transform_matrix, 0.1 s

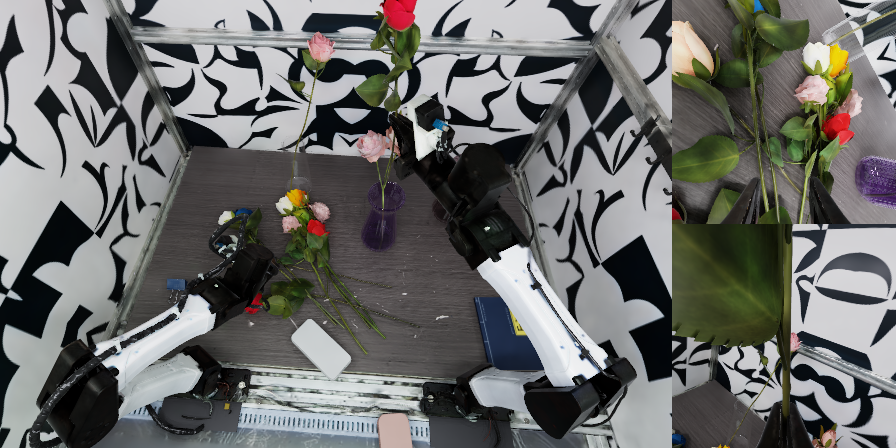R 367 -77 504, 81 57 14, 54 -81 23, 2. L 279 196 110, 75 -5 -66, 48 -65 59, 32. Camera -121 -2 928, 54 3 -84, 6 -100 1
right matrix: -0.246 0.537 0.807 0.367 0.111 -0.811 0.574 -0.077 0.963 0.231 0.140 0.504; gripper: 0.002
left matrix: 0.458 0.483 0.746 0.279 0.761 -0.646 -0.049 0.196 0.459 0.591 -0.664 0.110; gripper: 0.032

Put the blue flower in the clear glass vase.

right matrix: -0.241 0.543 0.805 0.366 0.109 -0.809 0.578 -0.078 0.964 0.227 0.136 0.502; gripper: 0.000
left matrix: 0.468 0.525 0.711 0.282 0.754 -0.656 -0.012 0.200 0.461 0.542 -0.703 0.100
